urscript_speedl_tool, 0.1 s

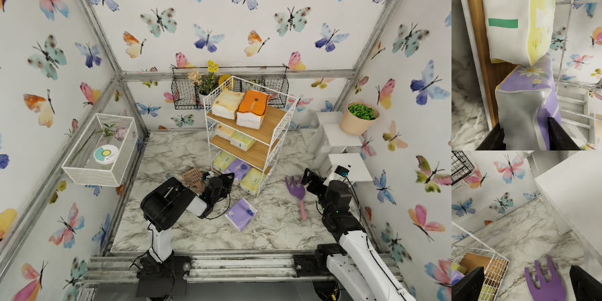R 373 682 418, 10 32 94, 88 41 -24, 89. L 22 811 485, 52 35 78, 19 -94 30, 36. Camera 878, -1 77 63, 100 1 0

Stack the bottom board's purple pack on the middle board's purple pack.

speedl(in_tool([0.000, 0.000, 0.000, 0.00, 0.00, 0.00]), a=5) # right
rq_move(0) # right
speedl(in_tool([-0.001, -0.005, -0.003, 0.00, 0.00, 0.00]), a=5) # left
rq_move(171) # left
